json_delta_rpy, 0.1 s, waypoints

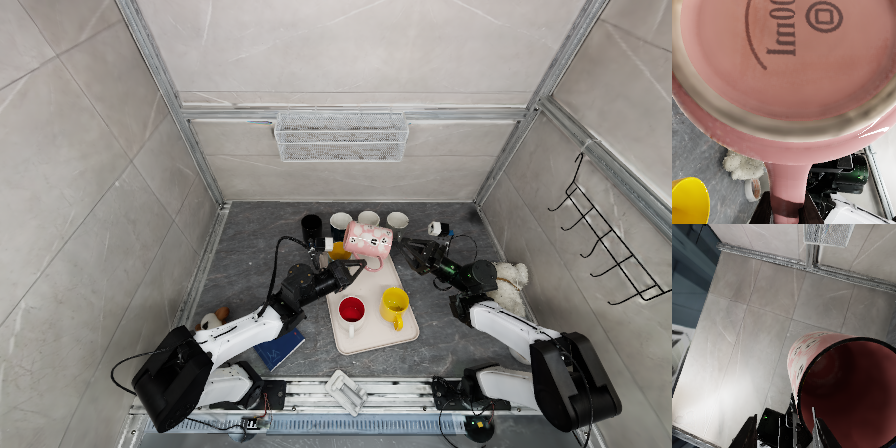R 299 -114 307, 46 85 25, 30 12 -95, 33. L 263 -1 261, 49 -87 -1, -26 -16 95, 16. Camera -116 68 891, 64 0 -77, 0 -100 0

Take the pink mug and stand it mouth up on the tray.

{"right": {"rotation": {"roll": -0.5, "pitch": 0.2, "yaw": -0.2}}, "left": {"position": {"x": 0.0, "y": 2.0, "z": 12.0}, "rotation": {"roll": -1.7, "pitch": -2.6, "yaw": 0.7}, "grip": 0.00}}
